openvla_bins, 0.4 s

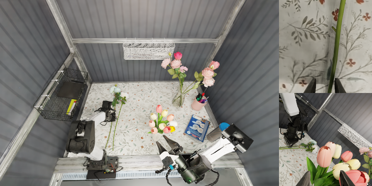R 111 238 568, -60 -68 42, 66 -72 -20, 44. L -235 211 945, -1 32 95, 100 -3 2, 27. Camera 891, 0 -63 -78

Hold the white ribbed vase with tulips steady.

128 128 128 128 128 128 123 130 131 116 122 132 130 76
